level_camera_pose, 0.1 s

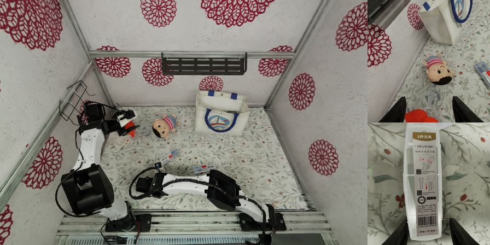R -98 869 295, 0 91 41, 97 -9 21, 53. L -242 619 525, 63 45 63, 43 47 -77, 58. Camera 886, 0 77 64, 100 0 0
R475717324500591541597491521053 L440655381563545563543547423058

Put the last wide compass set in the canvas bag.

R473717325492591541597498523053
